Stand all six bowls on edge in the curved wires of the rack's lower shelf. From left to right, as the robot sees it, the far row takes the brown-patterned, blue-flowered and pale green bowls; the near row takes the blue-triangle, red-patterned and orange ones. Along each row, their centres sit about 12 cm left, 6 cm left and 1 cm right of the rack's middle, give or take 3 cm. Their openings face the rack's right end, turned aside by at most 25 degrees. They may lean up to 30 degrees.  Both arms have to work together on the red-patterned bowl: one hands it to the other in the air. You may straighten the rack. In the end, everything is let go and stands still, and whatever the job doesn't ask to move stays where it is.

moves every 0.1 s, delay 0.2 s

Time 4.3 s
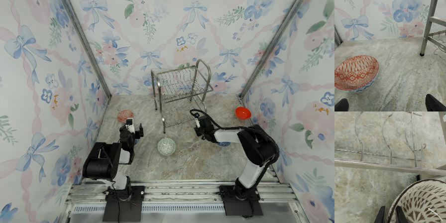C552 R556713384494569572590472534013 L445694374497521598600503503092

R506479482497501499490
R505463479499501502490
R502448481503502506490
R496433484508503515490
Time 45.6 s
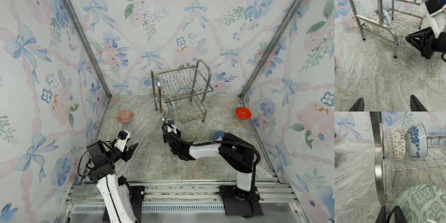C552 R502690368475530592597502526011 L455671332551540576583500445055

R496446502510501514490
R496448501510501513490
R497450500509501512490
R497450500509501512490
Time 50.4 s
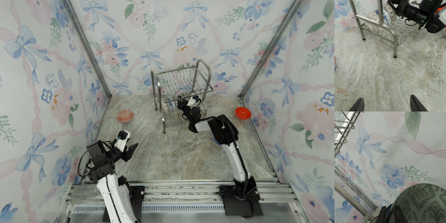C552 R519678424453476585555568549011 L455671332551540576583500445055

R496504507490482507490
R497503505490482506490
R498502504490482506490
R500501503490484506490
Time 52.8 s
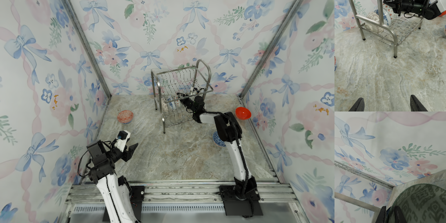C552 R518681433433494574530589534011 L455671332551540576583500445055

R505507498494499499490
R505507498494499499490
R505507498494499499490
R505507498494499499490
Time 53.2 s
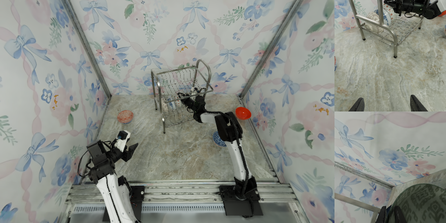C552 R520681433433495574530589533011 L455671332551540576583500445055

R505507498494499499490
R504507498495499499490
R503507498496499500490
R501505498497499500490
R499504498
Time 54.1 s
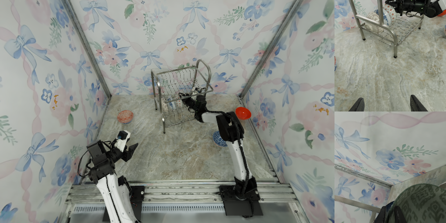C552 R522682433433499574531591529011 L455671332551540576583500445055

R499503499
R499503499
R499503499
R499503499
R499503499
R499503500
R499503500
R499503500
R499502500
R499502500
R499502500
R500501500502500498540
R500499500504500496540
R501497500508501492540
R503488503514502490523
R504484504518502488517
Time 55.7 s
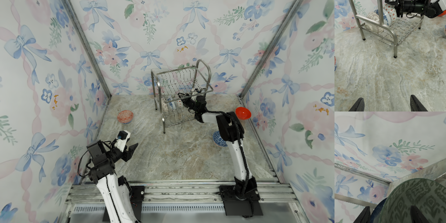C552 R521685432431502573532591527052 L455671332551540576583500445055

R504481504520502487507
R506483504519503487500
R508487503517503488500
R510489502516504488500
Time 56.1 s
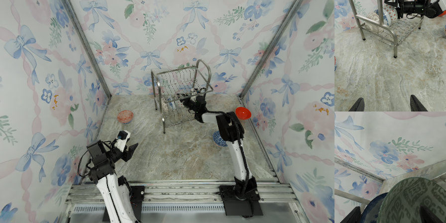C552 R521687432431504572541584535071 L455671332551540576583500445055

R510489501516504487500
R509486500517504487500
R509482500519504487500
R509477499520504486500
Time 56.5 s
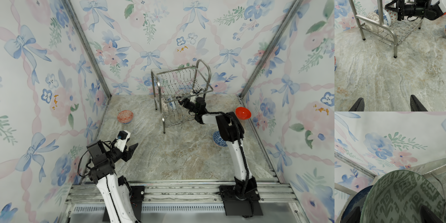C552 R522692430431509571551576540072 L455671332551540576583500445055

R510474499521504486500
R511472497521504486500
R512472496522505485500
R513474494521505484500
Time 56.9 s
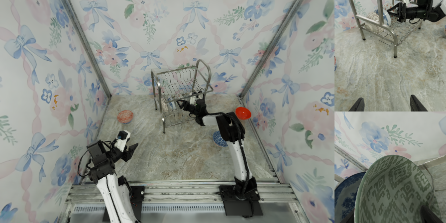C552 R523696427431513571560565547072 L455671332551540576583500445055

R515478493520506483500
R514476495520506483500
R515476497519507483500
R516476500518509483500
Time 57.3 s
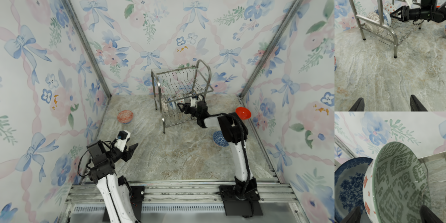C552 R525697422432517571568550554072 L455671332551540576583500445055

R514473501517510483500
R517466498518509485492
R519462492518508487492
R525461481516508487487
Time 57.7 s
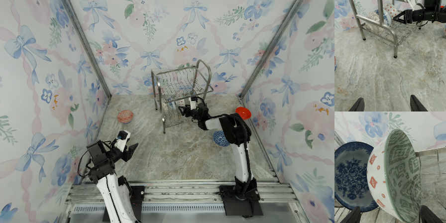C552 R528699418437523574577534555070 L455671332551540576583500445055

R530459474515508487491
R537461463511509484495
R541465456508510481500
R547479448501511477500
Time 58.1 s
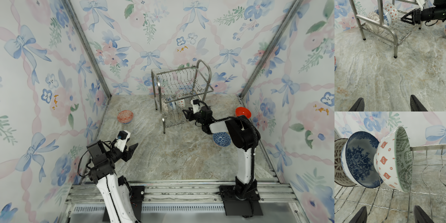C552 R535696407443528577582520554056 L455671332551540576583500445055

R550489445496512474500
R552498443493512473500
R553505441491513472500
R553510441490513473500
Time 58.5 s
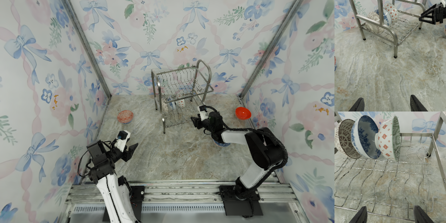C552 R548692387455542579588505548056 L455671332551540576583500445055

R552512442490512474500
R549511448492511476500
R546509453494510478500
R540507461496509481500
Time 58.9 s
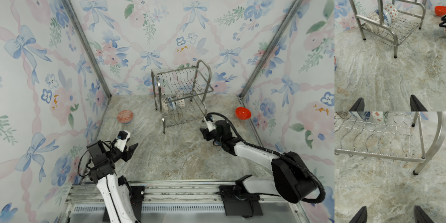C552 R561695366472560575591490541056 L455671332551540576583500445055

R535504468497508484500
R528498478500507487500
R521494486502505490500
R514492495504504493500
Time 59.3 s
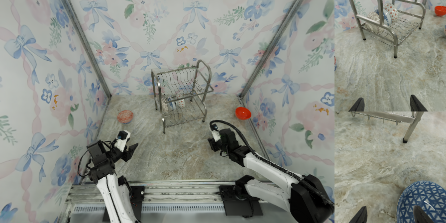C552 R571699351486569571590480538056 L455671332551540576583500445055

R510491502505504495500
R507490506506503496500
R505489509506503497500
R505487510507503498500
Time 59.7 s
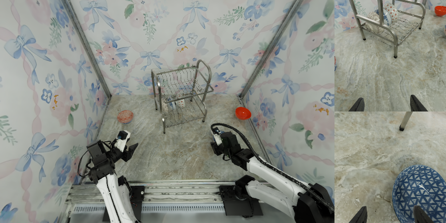C552 R575700346490572569590476537056 L455671332551540576583500445055

R504486510507502498500
R503487510507502499500
R501487509506501500500
R500490507505501500500
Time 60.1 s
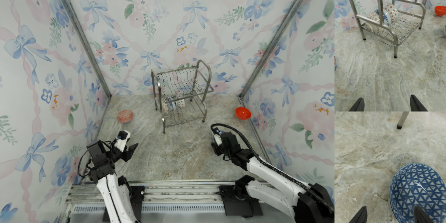C552 R576700347493571570590474536056 L455671332551540576583500445055

R499492505503501501500
R499494504
R498496502
R498496502
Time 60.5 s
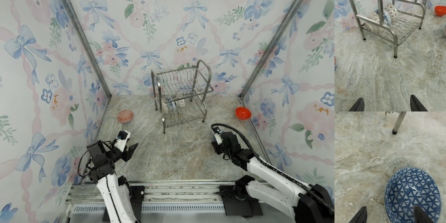C552 R576698348494568573590472534056 L455671332551540576583500445055

R498497502
R499497501
hold
hold
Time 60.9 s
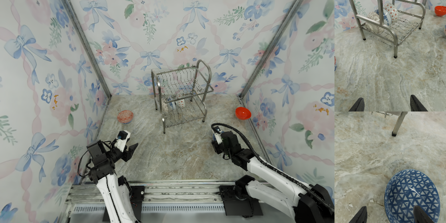C552 R576697349494568573590472533056 L455671332551540576583500445055

hold
R496506510502499501500
R492512521506499503500
R493523524505498502500
R497533522503499501500
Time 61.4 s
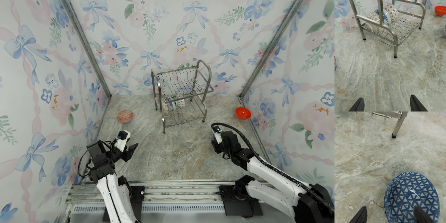C552 R575696350493566575590472533056 L455671332551540576583500445055

R502536514500499500500
R501528513501498501500
R502523507500498500500
R503522502498499499500
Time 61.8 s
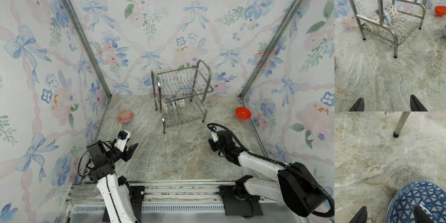C552 R575706357494567574590472532056 L455671332551540576583500445055

R503517497
R504513495
R504511494
R504512493
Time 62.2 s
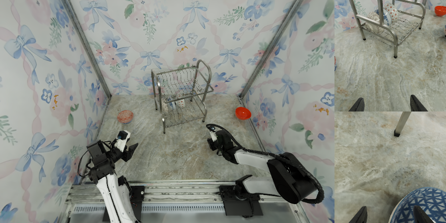C552 R575710359494566575590472532056 L455671332551540576583500445055

R504512492497499499460
R504513491497499499460
R503512492497499499463
R501508495498499499483
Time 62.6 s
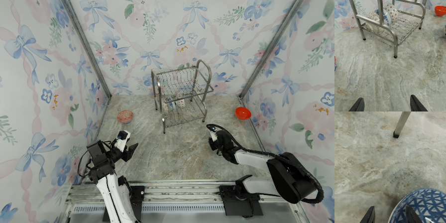C552 R575710359494566575590472532027 L455671332551540576583500445055

R500504498499499500491
R501504497498500500491
R501504497498500500491
R501495493496500499491
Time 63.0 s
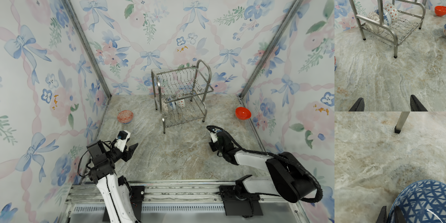C552 R575712358494566575590472533010 L455671332551540576583500445055

R502486489494500499491
R498480492495501505491
R493475500498503511491
R486470511501506518491
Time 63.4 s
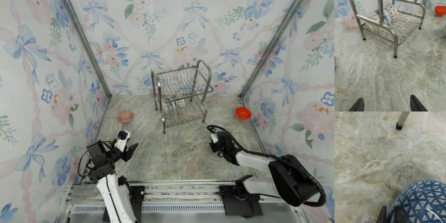C552 R576712356493570572590473535010 L455671332551540576583500445055

R481465518503509523491
R471458524504510530491
R464452528504511534491
R458447532503511537491
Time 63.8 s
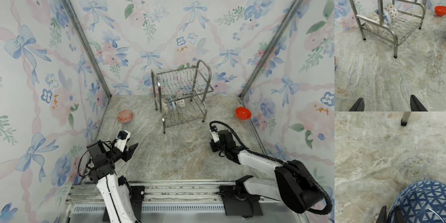C552 R573709355486573567594488532010 L455671332551540576583500445055

R454446534502511539491
R451446533501510539491
R449445532501509540491
R448441533502508541491
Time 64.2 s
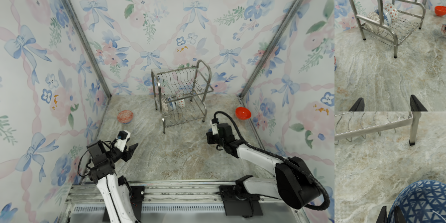C552 R564700362472568568596519520010 L455671332551540576583500445055

R448436535503508542491
R449433536504507542491
R449431535504506542491
R453433533505505539491
